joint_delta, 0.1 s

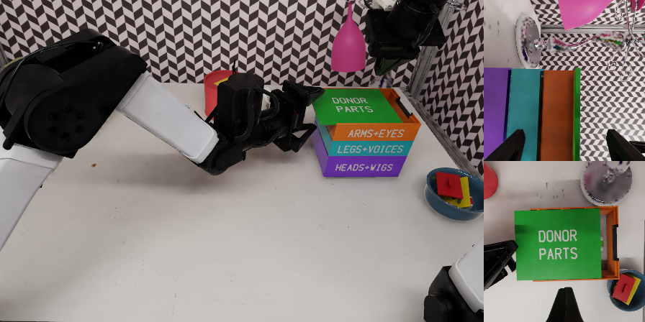R joints 4 91 97 -71 2 4, 364 -280 238, 41 -1 -91, 0 -100 1, 0. L joints -49 135 83 50 9 -89, 408 -195 128, 53 -84 -4, 2 -3 100, 74. Camera -157 -24 480, 76 -5 -65, -4 -100 3

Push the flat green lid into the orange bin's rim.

L500494503499501500501
